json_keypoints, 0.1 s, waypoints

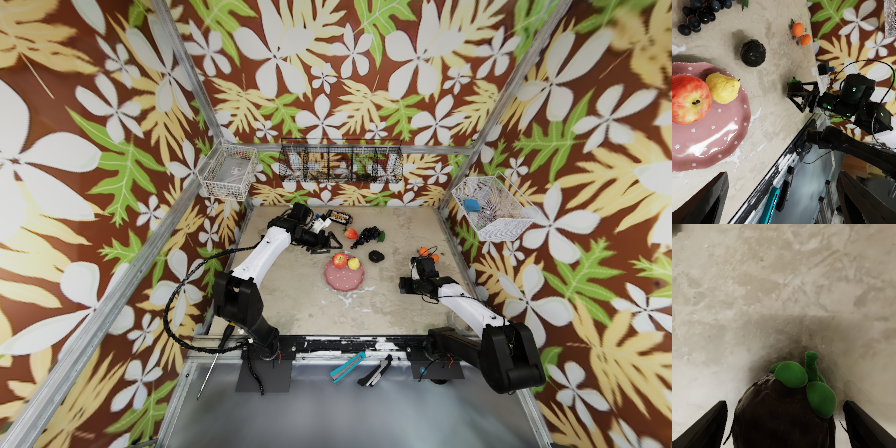R 236 -267 31, 38 5 -92, -1 -100 -6, 86. L 299 69 233, -2 -81 -58, -26 -56 79, 77. Camera -114 60 885, 63 0 -77, 0 -100 0
{"right": {"points": [190.6, -273.2, 141.8, 236.5, -213.8, 34.2, 235.9, -319.9, 27.8]}, "left": {"points": [301.4, 166.9, 302.8, 286.4, 42.2, 271.1, 311.9, 96.6, 194.5]}}

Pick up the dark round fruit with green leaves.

{"right": {"points": [191.2, -274.3, 142.0, 235.9, -213.4, 34.5, 236.5, -320.3, 27.5]}, "left": {"points": [302.6, 167.2, 302.3, 286.6, 42.6, 271.0, 311.8, 96.2, 194.5]}}
